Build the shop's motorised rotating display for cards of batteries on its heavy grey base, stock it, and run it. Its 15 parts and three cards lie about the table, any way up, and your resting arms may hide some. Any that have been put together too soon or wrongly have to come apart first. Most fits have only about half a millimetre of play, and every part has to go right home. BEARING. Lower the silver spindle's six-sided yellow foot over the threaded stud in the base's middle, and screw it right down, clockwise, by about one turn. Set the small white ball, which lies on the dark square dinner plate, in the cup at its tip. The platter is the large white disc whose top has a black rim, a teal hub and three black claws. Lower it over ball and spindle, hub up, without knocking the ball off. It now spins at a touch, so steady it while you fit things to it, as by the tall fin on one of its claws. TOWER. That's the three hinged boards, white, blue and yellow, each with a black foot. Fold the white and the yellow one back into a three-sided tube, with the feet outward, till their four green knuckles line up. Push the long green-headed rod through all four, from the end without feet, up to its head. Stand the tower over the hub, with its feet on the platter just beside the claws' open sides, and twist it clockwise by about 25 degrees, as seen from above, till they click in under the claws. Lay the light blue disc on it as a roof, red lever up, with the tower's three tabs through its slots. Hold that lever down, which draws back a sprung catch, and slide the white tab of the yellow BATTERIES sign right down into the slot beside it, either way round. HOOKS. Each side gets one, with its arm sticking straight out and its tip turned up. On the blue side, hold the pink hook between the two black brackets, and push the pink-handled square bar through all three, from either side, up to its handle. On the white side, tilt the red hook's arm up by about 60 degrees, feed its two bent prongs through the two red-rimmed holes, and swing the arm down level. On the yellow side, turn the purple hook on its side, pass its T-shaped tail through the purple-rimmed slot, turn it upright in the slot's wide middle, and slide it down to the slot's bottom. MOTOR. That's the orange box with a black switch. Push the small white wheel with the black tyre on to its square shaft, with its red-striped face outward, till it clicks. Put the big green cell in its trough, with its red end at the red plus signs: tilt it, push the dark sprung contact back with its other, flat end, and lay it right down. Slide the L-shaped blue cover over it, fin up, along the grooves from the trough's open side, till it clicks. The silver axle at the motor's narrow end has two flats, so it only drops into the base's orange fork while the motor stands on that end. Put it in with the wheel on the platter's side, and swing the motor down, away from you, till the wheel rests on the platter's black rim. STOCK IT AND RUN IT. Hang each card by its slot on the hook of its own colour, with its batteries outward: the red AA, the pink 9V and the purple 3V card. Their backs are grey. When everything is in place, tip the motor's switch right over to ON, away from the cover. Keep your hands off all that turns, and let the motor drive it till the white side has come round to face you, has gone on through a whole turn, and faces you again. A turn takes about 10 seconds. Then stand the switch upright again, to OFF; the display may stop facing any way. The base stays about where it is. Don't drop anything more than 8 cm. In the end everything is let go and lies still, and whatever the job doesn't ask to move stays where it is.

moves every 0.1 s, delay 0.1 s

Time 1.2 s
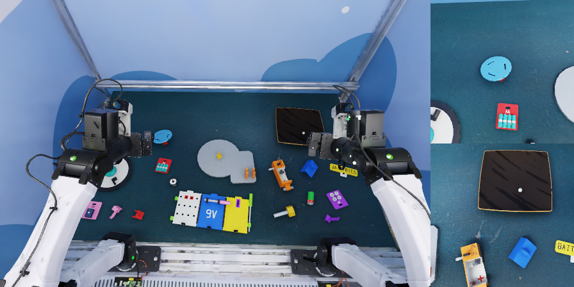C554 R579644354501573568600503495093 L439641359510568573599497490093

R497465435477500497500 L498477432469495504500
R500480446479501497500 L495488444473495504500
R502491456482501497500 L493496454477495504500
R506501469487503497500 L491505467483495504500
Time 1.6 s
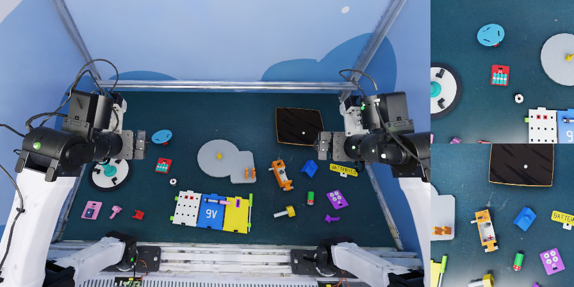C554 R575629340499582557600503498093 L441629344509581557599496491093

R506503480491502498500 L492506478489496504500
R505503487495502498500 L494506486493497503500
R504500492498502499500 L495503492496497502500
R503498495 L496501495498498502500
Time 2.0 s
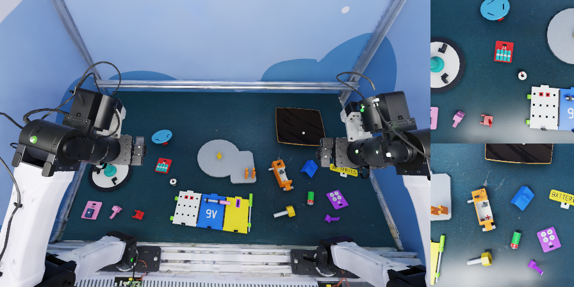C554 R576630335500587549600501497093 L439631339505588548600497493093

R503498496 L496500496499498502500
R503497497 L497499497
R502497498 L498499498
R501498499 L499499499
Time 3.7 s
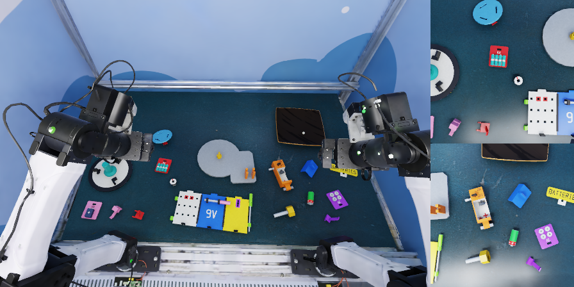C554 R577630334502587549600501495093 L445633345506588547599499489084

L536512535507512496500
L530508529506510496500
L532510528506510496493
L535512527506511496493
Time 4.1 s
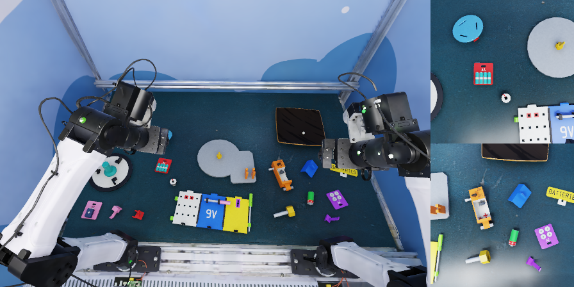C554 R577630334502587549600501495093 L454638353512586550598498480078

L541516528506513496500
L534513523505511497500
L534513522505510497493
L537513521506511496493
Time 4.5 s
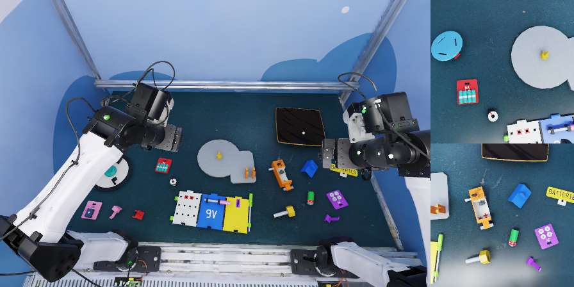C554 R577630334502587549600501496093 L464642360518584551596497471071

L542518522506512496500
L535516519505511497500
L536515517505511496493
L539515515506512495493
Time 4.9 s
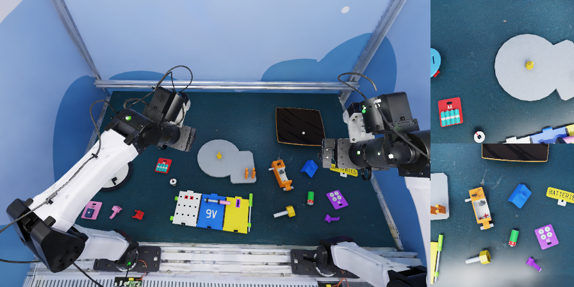C554 R577630334502587549600501496093 L474647364524582552593497462065

L545519515506513495500
L537516512505511496500
L537516511505511496492
L539516509506511495492
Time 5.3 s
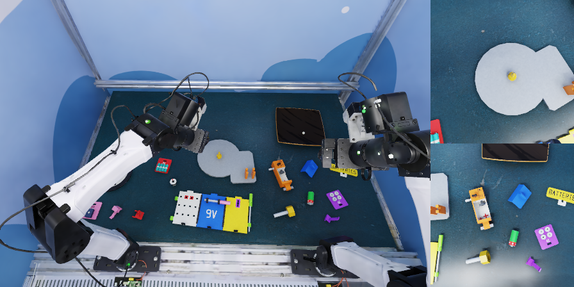C554 R577630334502587549600501496093 L485653366531580552588496454058

L545520507506513495500
L537518506505511496500
L536517504506511496492
L538517503506512495492
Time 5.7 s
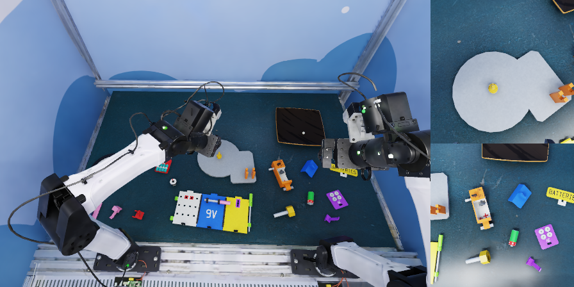C554 R577630334502587549600501496093 L496659367538577551584495445051

L544521500507513495500
L536518501505511495500
L535518498505511495493
L537516496506512494493
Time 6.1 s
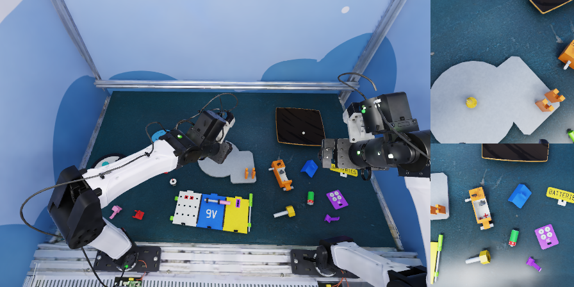C554 R577630334502587549600501496093 L506665366544575549578495437043

L542521492507514494500
L535519493505512495500
L533519491505511495493
L534516489506512494493
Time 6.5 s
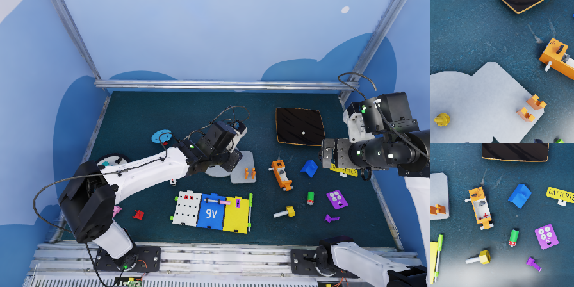C554 R577630334502587549600501496093 L516672362551572547571495430037

L539521484507513493500
L532518487506512495500
L530518486506512494500
L530515484506512493500
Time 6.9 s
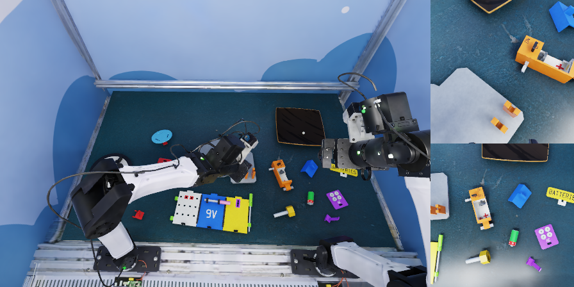C554 R577630334502587549600501496093 L525679357558569544564496423032

L534519478506514493500
L528517481505512494500
L526516479505512494500
L525515477506512493500
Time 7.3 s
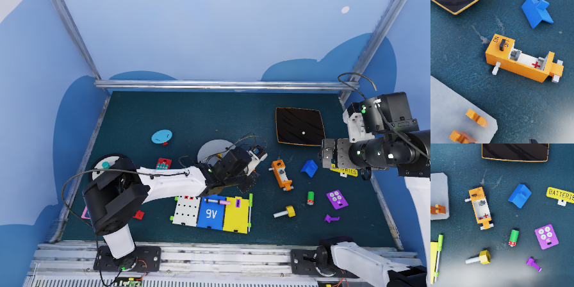C554 R577630334502587549600501496093 L533685351564565540555496417032

L528518471506514492500
L523516475505512493500
L520515474505512493500
L520512472506513492500
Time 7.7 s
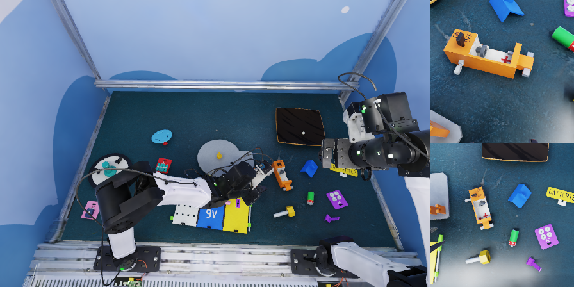C554 R577630334502587549600501496093 L539692342570562535546497411032

L521515466506514492500
L517513470505513493500
L514510474505512493500
L511505479505510492500
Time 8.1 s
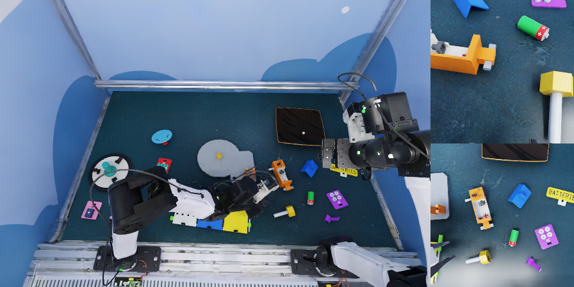C554 R577630334502587549600501496093 L544697332576558529537498407032

L510505479504509493500
L508506479503509494500
L507504482503508495500
L505503486503507495500
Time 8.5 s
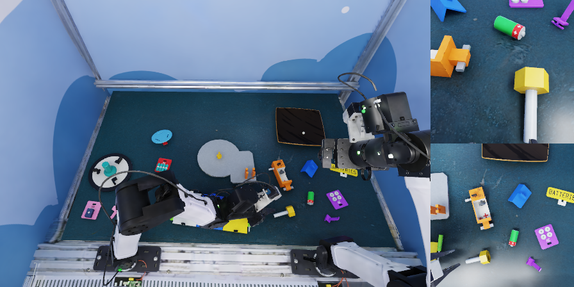C554 R577630334502587549600501496093 L546699326580554525531499405032

L504503489503506496500
L502504489502506497500
L502505489502506497500
L501506488502506497500
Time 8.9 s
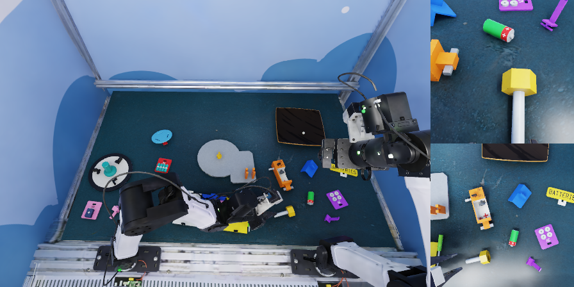C554 R577630334502587549600501496093 L547700324582552523528499404032

L501507487502506498500
L501505489502506498500
L501503492501505498500
L500502494501504498500
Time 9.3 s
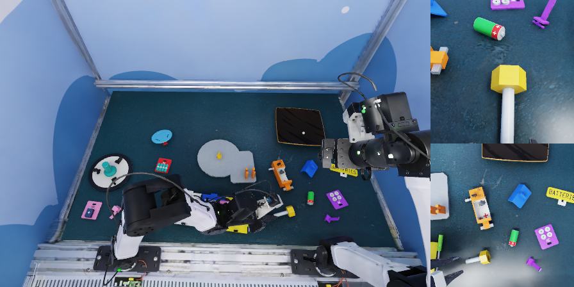C554 R577630334502587549600501496093 L548701322583551522526500403032

L499503495501504499500
L499503495501504499500
L499504495501504499500
L499503496501503499500
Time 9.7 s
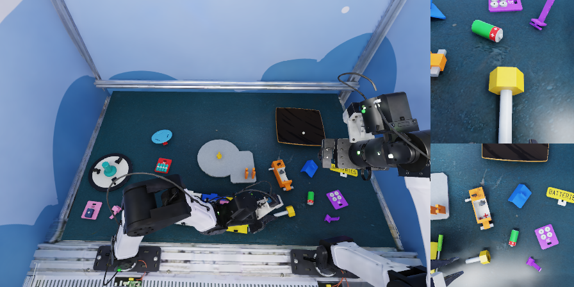C554 R577630334502587549600501496093 L548701321584550521524500403032

L499502497
hold
L501498500
hold
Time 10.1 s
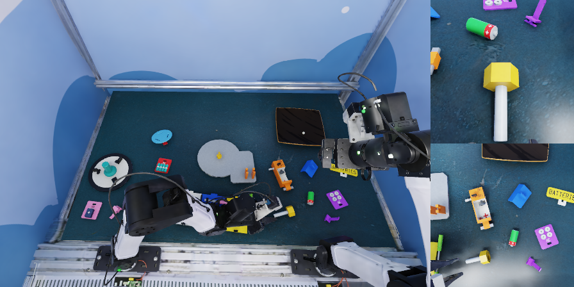C554 R577630334502587549600501496093 L547702320585549519522500402032

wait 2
L501503503
L503505506
L510508508
L517507509500501500500
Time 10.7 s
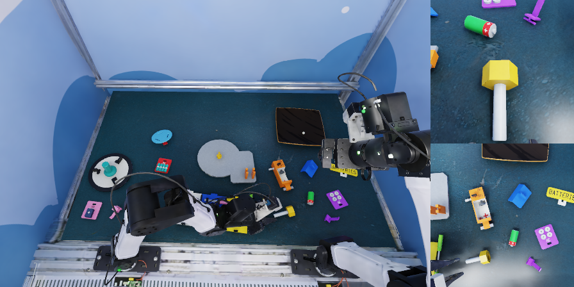C554 R577630334502587549600501496093 L548703320584550519521500402032

L517501509
L516500508
L512501508
L512503508
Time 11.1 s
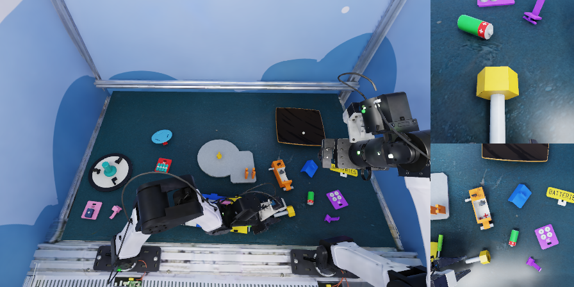C554 R577630334502587549600501496093 L552706321585550517520500402032

L511502508
L510501507
L510500505500500499500
L510501504
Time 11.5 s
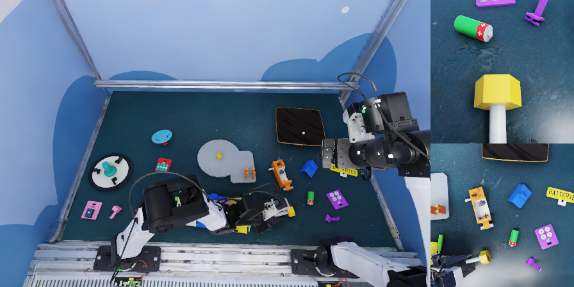C554 R577630334502587549600501496093 L555707322585550517520500402032

L509500503
L508499503
L506498504
L505498504
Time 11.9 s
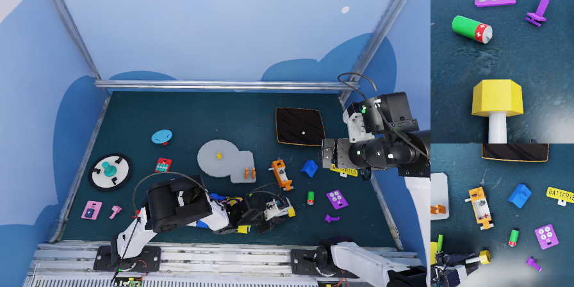C554 R577630334502587549600501496093 L557708322585550517520500402032

L504498504
L504497503
L504497503
L504497503
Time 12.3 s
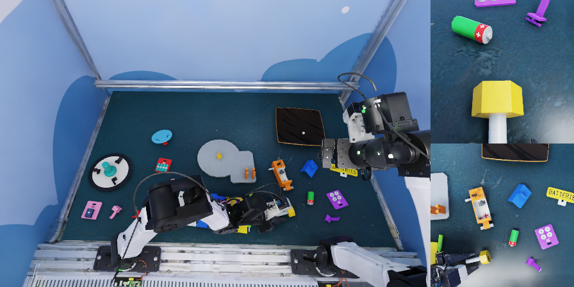C554 R577630334502587549600501496093 L557708322585550517520500402032

L502498503
hold
L499502501
L499502500
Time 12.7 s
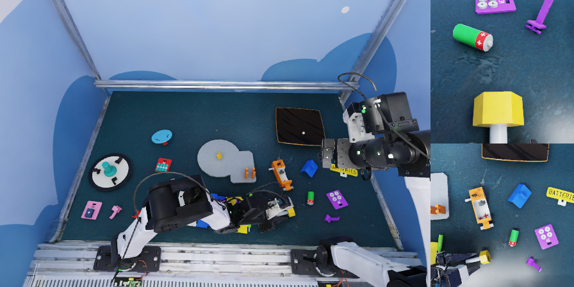C554 R577630334502587549600501496093 L558707322586549517520500402032

hold
hold
hold
L500500500500501500491
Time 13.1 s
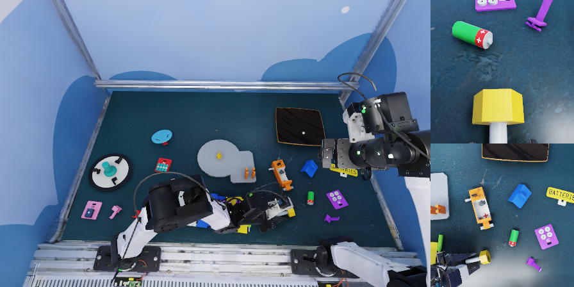C554 R577630334502587549600501496093 L558708322585549517520500402032

L500500500500501500491
L500500500500501500481
L500500500500500500485
L500500501500500500492
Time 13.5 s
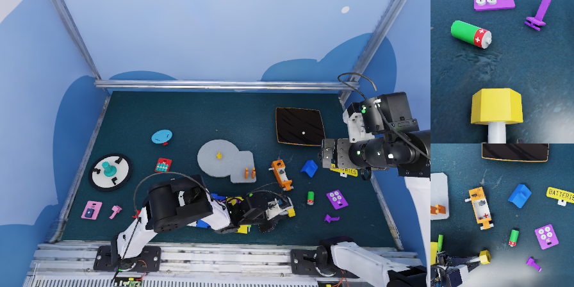C554 R577630334502587549600501496093 L558708322585549517519500402014

hold
hold
hold
L500500501500500500488
hold
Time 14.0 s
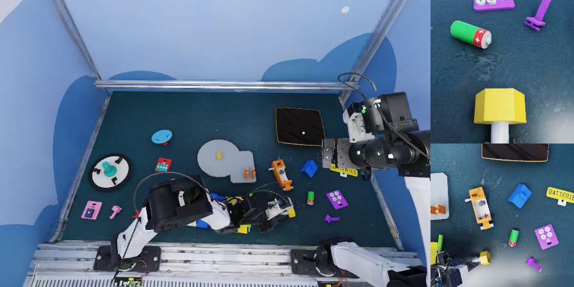C554 R577630334502587549600501496093 L558708322585550516519500402012

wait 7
L500496500
L500492500
L500485500
L500478500
L499474499
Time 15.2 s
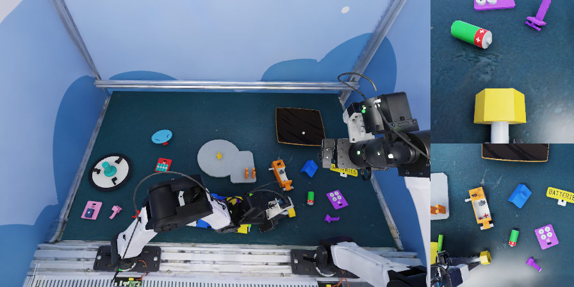C554 R577630334502587549600501496093 L558708322585550516519500402012

L500471500
L502472500501500497490
L503475501502500496490
L504477501502500496490
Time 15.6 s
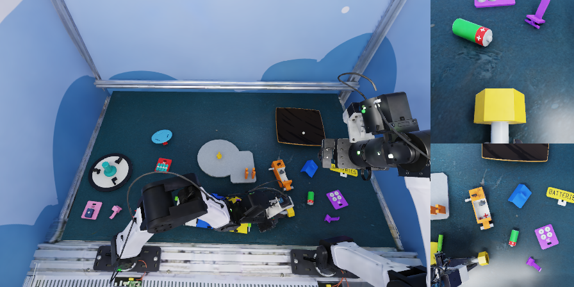C554 R577630334502587549600501496093 L557706322583553516519499402012

L505477501502500495490
L505476501502500495490
L506475501502500494490
L505477501502500495490
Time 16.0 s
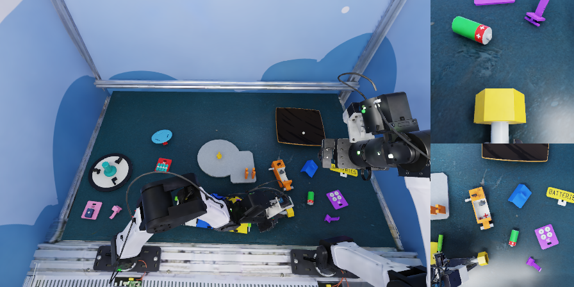C554 R577630334502587549600501496093 L557706322583554516519500402012

L504484501502500496490
L503492500
hold
hold
